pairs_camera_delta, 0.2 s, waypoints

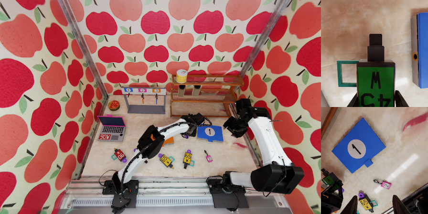R 399 141 764, 1 47 88, 64 68 -37, 49. L 193 182 934, 14 36 92, 97 15 -21, 44. Camera 889, 0 -64 -77

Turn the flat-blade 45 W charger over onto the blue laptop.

R: position x=+0 y=+0 z=+0 rotation rx=-0.2 ry=+0.0 rz=+0.0 grip=+1 | L: position x=-9 y=+11 z=+19 rotation rx=+0.2 ry=-3.0 rz=+2.1 grip=-44
